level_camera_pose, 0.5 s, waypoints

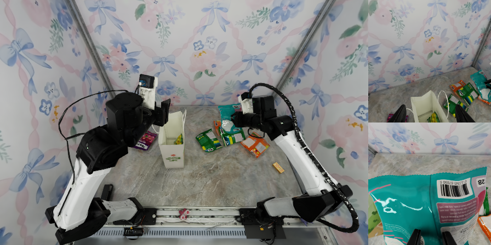R 242 569 485, -35 64 68, 94 25 25, 24. L -78 360 383, 31 21 93, 95 0 -32, 62. Camera 887, 1 78 62, 100 -1 0
R561642371465564568594525525024 L481590346531521593595500468062

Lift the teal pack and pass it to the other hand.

R547602362431530566568556546022 L482589345535519592594501465062
